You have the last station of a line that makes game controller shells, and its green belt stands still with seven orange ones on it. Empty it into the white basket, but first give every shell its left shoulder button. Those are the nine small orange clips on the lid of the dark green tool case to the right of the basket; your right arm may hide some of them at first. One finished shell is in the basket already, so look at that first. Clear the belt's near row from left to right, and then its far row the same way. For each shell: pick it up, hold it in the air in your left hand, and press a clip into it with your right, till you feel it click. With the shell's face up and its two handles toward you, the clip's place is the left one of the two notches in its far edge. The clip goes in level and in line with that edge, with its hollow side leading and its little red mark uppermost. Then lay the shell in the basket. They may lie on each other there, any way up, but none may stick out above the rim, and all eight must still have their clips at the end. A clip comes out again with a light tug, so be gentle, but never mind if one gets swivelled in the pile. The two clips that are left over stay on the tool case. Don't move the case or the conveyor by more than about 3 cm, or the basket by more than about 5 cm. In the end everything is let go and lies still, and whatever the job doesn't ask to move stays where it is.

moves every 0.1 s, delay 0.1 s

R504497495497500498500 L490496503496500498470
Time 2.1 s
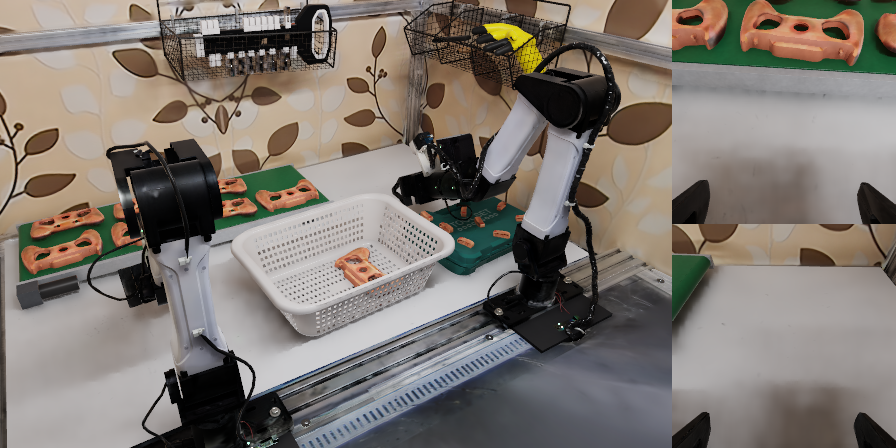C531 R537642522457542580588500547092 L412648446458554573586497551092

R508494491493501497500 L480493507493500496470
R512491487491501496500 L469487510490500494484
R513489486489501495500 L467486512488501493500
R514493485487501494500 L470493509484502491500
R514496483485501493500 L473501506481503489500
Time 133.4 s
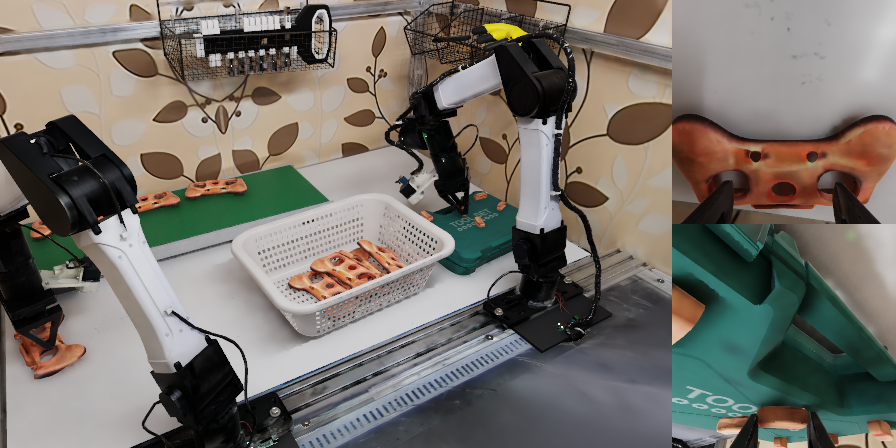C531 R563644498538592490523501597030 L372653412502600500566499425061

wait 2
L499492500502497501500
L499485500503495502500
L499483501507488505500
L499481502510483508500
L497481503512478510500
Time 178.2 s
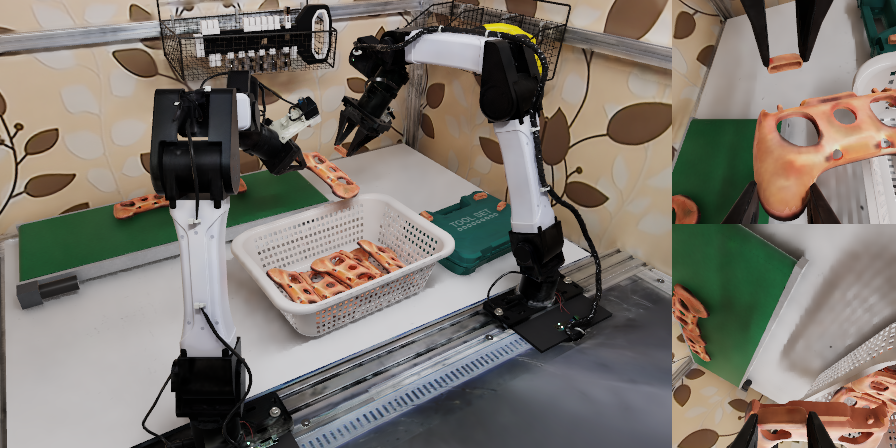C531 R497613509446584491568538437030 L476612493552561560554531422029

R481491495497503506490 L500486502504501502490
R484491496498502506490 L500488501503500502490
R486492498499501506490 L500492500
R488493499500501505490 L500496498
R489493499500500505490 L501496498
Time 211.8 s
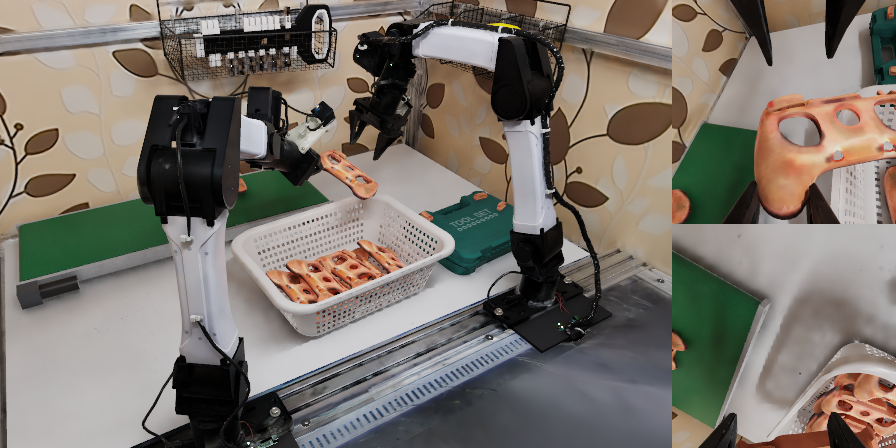C531 R510614507467594504573528438057 L484611485547550573566535433028

R536520491497514489495 L498531455481504494490
R537521491497514489500 L499534452481504494490
R537520491497515488500 L499537452480504494490
R537521490497515488500 L499539454480504494490
R537521489497515488500 L499539457480504493490
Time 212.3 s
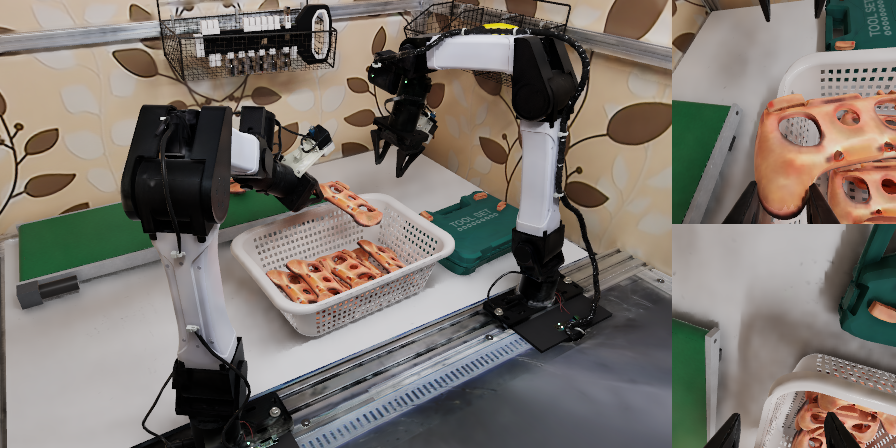C531 R522621501479598503566516426053 L484620470554559561563520425028

R538521489497514488500 L499540464481503494490
R537520489497514488500 L499537472483503494490
R533518491498512489500 L500532479486503495490
R529515492498511490500 L499530483487502495490
R523514495498509492500 L499530486488502497490
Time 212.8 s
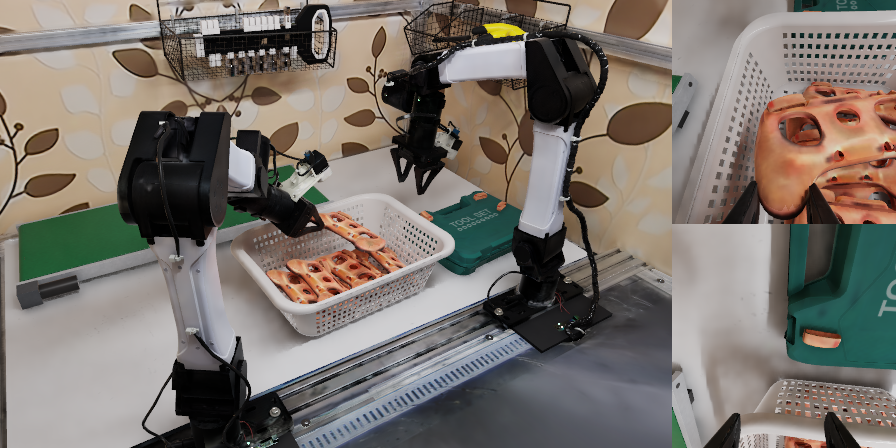C531 R534629496490600501555506417053 L485629460559563550561506421028

R518513497499507493500 L498529489489501497490
R515513498499505493500 L498525492491501498490
R513511498499504494500 L497523493492500498490
R513510499499504494500 L497521493492500498490
R513509498499504495500 L497521493492500498490
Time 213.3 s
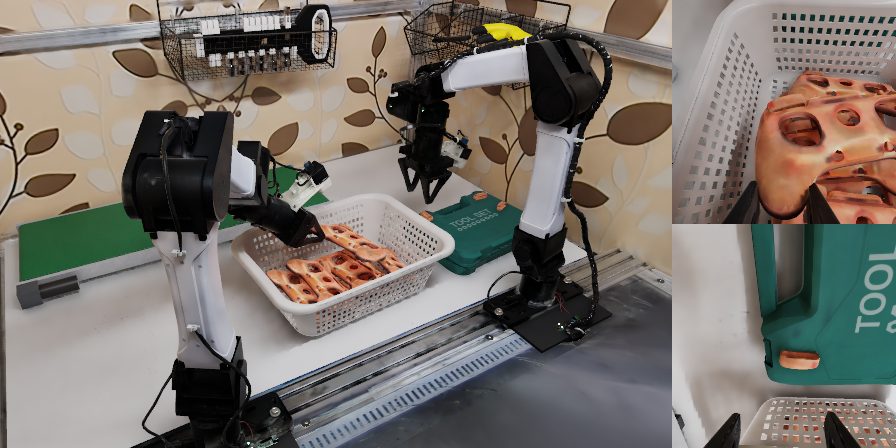C531 R538633494495600501549503413053 L485634459561564546560501420028

R513509498498504494500 L497521494492501498490
R513509498498504495500 L497521493492501498490
R511506499499503495500 L497519493493500499490
R510505498499502495500 L497516493494500499490
R509503499499501496500 L497515493494500499490
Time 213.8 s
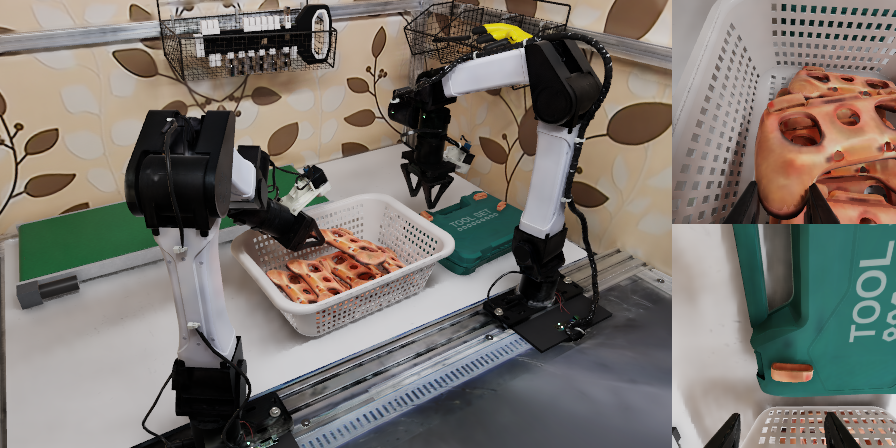C531 R539636494496600501547502412053 L485636459561565545560499420028

R509502499499501496500 L497515493494500499490
R510502499498501496500 L497515493494500499490
R509502498498501495500 L498513493494500499490
R508502498498501496500 L499509495495501499490
R507502497498500496500 L500504496
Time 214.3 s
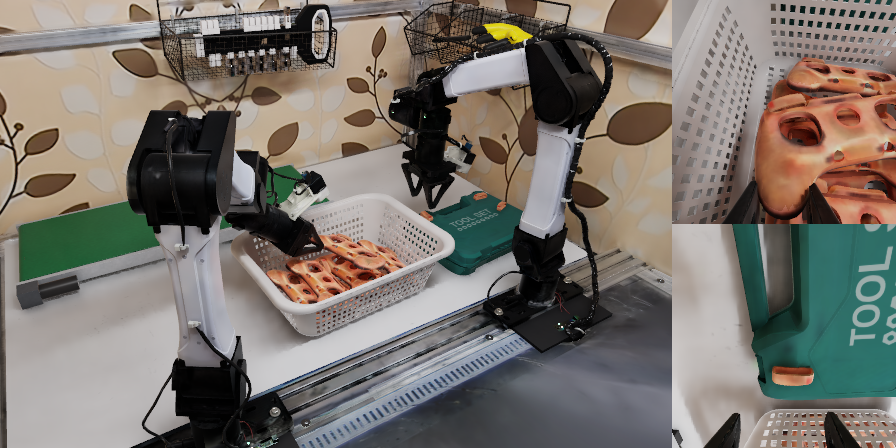C531 R540636494497600501546502411053 L484639458562566543560496420028

R505502497498500497500 L500502497
R503502498
R501502499
hold
L500498502
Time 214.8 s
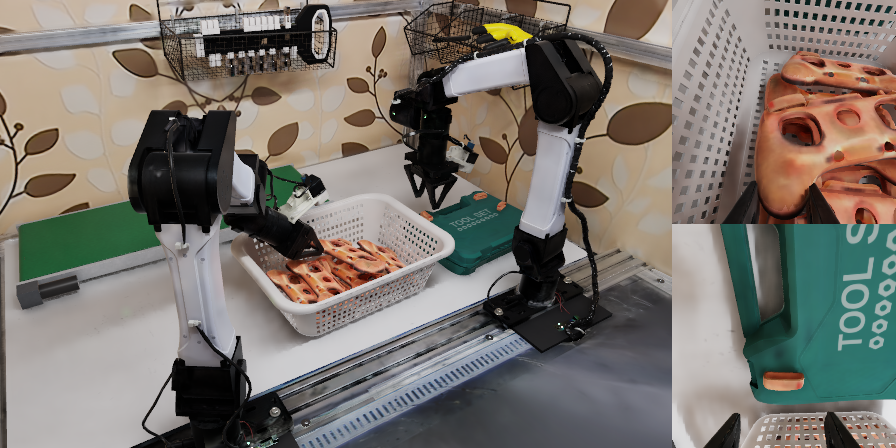C531 R541636493500600500546500411053 L484640456563566541559493420028

L500498503
L500498503
L500498503
L500498502
hold
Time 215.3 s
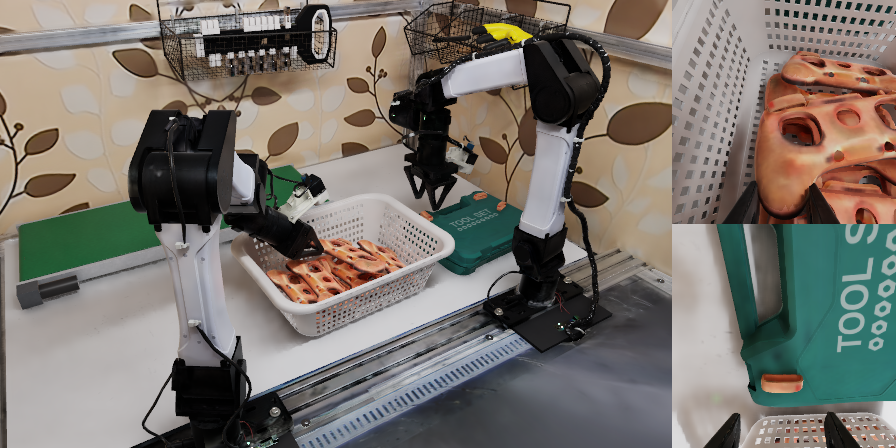C531 R541637493501600499546499411053 L484640457563566541559493420028

hold
hold
L500499501501500500517
L500499501501500500517
L500499501501500500515
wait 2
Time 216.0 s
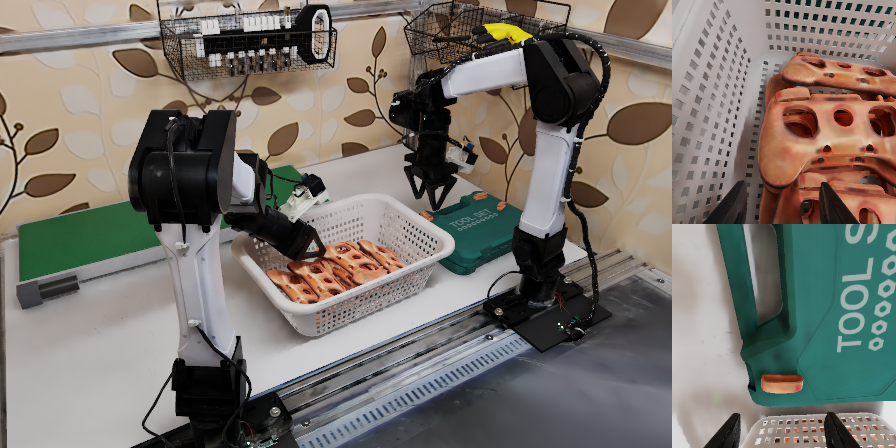C531 R541637493501600499546499411053 L484640457563566541559494420044

hold
R500508501 L498485500501498500500
R501518502500501501500 L497472499502496500500
R501522501 L493458500503492500500
R502523499 L488450501503489500500
R500518499 L485452502502487500500
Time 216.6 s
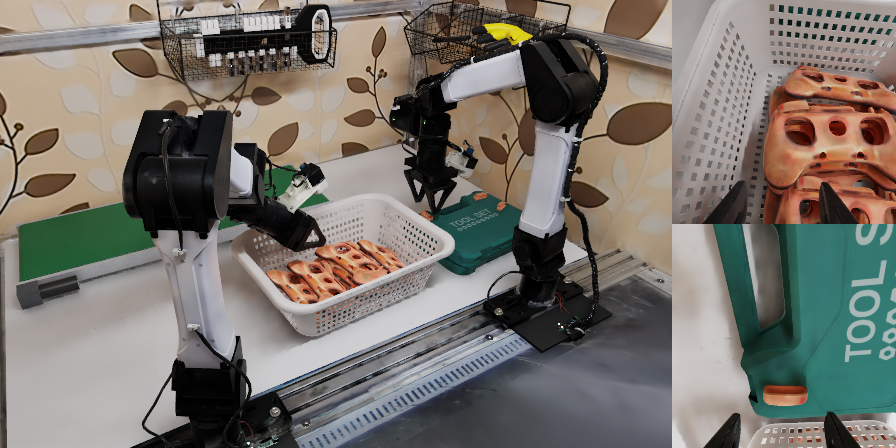C531 R542640494501600500545499411053 L484632457562564545561496421044

R499512500 L476465508500485500500
R500509499 L469477512498485500500
R500507498 L464483516498485500500
R501506496 L462489520499485500500
R502506496 L463496524499486500500
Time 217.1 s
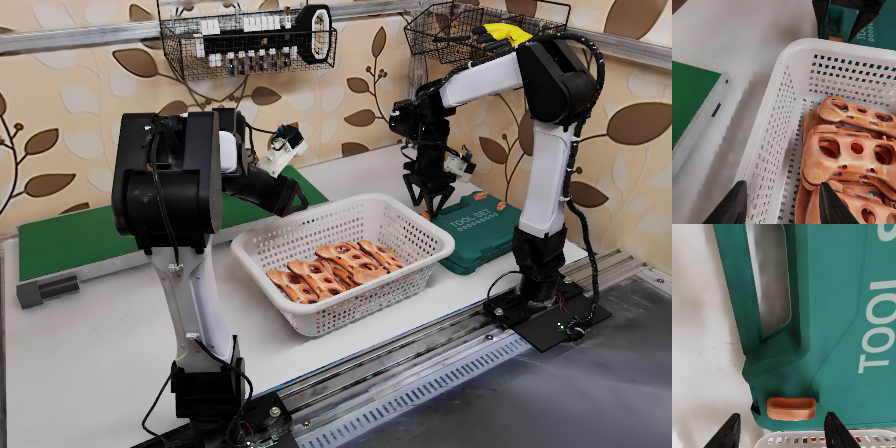C531 R541642495500600501545501411053 L475617463556559558572500431044

R502506495 L463503526499486500500
R502505496 L462507529500486500507
R500503498 L461505531502486500507
R499501499 L461503534504486500500
L473500525504489501500
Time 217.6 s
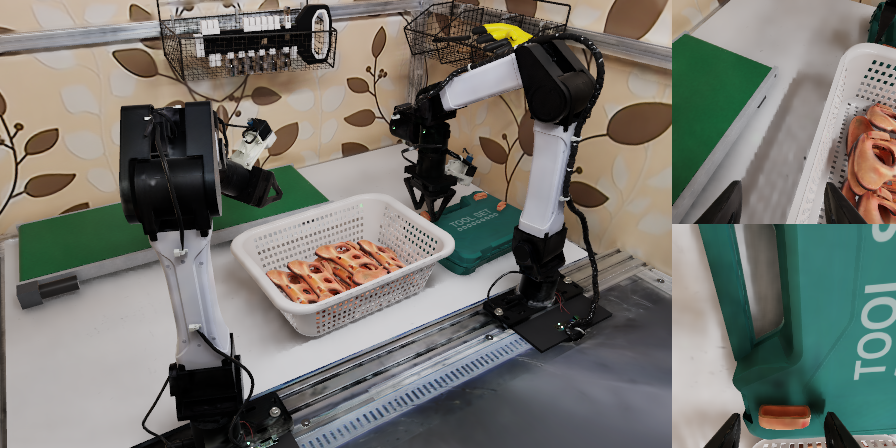C531 R542644494500600500545500411053 L461619473548559565582497443050

L473501525504489501500
L471502527504488501500
L463505533504486500500
L459508535504485500506
L459508535505485500506
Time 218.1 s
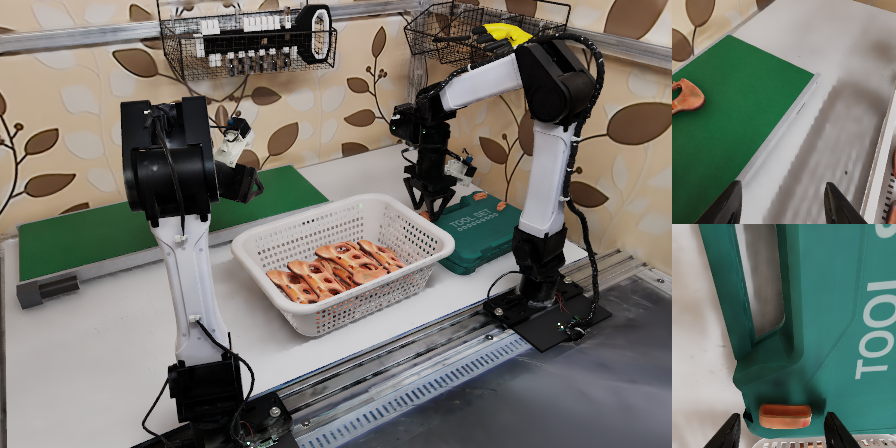C531 R542644494500600500545500411053 L450621483540556573588498453052

L460507535506485501500
L471502526505488501500
L471502526505488501500
L468502528505487501500
L462505533505486500500
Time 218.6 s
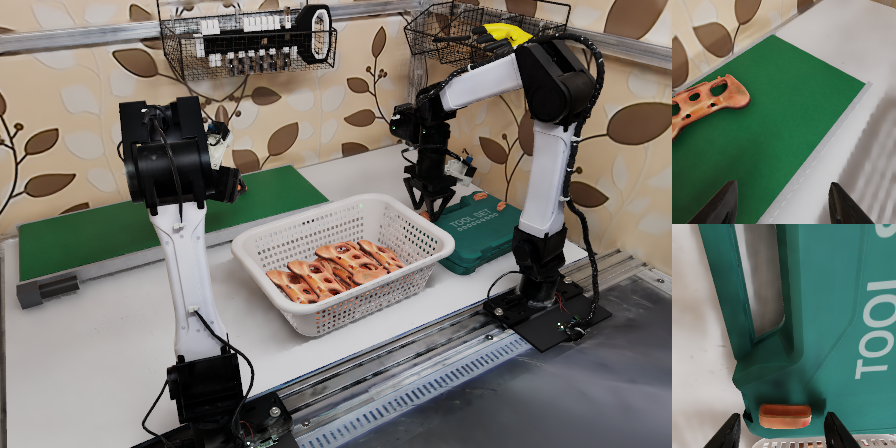C531 R542644494500600500545500411053 L439625493531553579593499464056

L458509534504484500500
L457509533504484500500
L458508533505484500500
L459507533505484500500
L460508532505484500500
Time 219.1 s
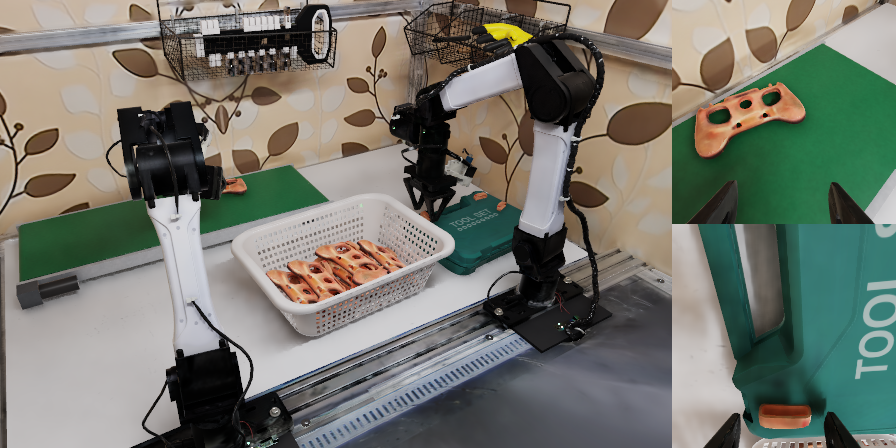C531 R542644494500600500545500411053 L425630505520549585597499478056

L464508528505485500500
L469506523504487500500
L475507519503489500500
L480507516503490501500
L483508514503491501500
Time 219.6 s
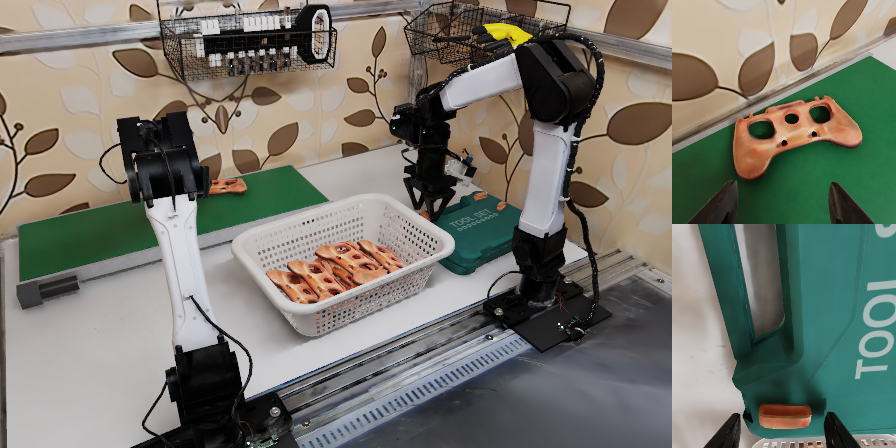C531 R542644494500600500545500411053 L416634514510546588599499489056

L486510511502492500500
L487509510502493500500
L488507510502493501500
L488505509502493501500
L489505509502493501500
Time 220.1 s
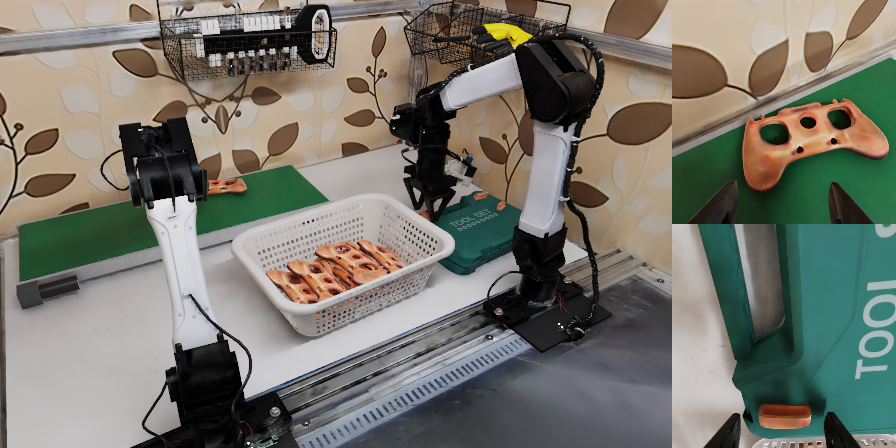C531 R542644494500600500545500411053 L413637517507545589600499493056

L490505509502494501500
L491504507501494501500
L493503505501495501500
L494502503501495501500
L495501503501496501500
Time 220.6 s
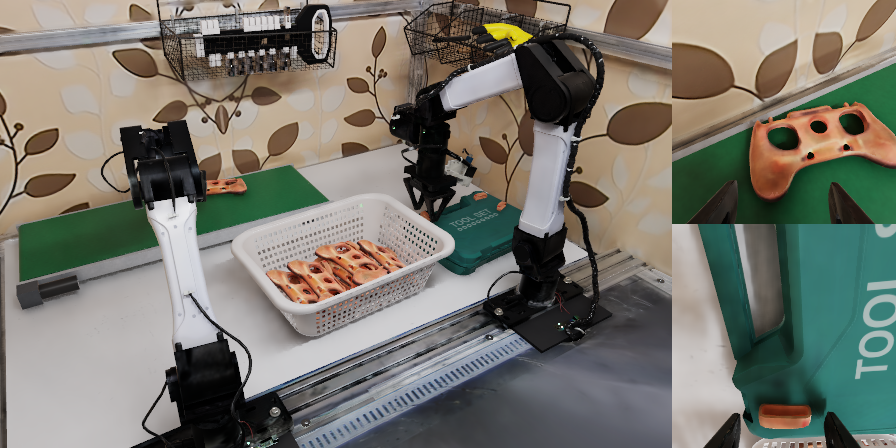C531 R542644494500600500545500411053 L411638519504544590600499496056

L495502503501496501500
L495502503500496500500
L496502503500497500500
L498502502
hold
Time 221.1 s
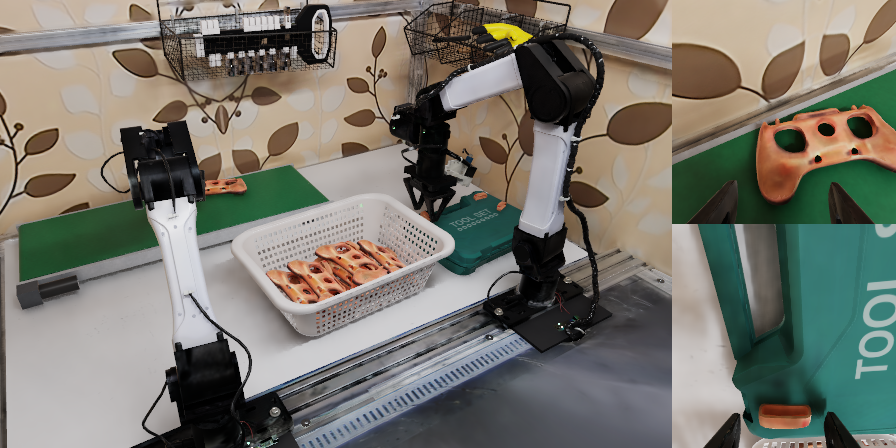C531 R542644494500600500545500411053 L410639519502544590600499499056

hold
hold
hold
hold
R501500500500500500460
R501500500500500500460
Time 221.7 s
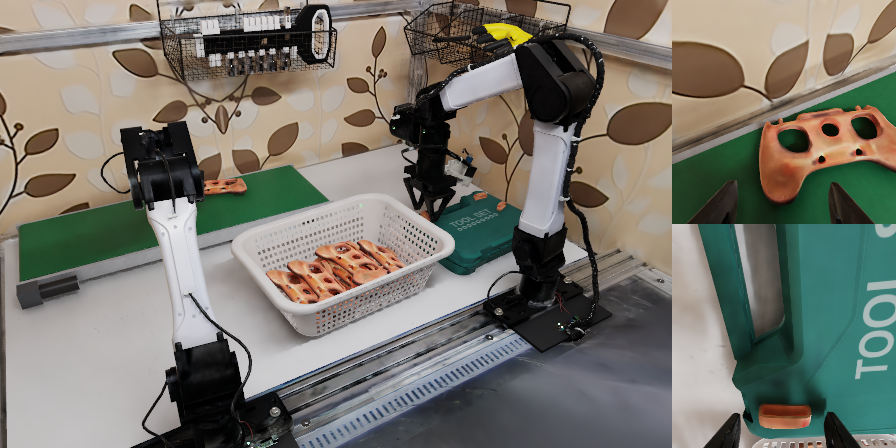C531 R542644494500600500545500411044 L410639519501544590600499500056

R500500500500500500466
R500499500500500500471
R500499500500500500471
R500499500500500500471
R501492500500497500490 L499509503
R501485500500494500490 L498518505
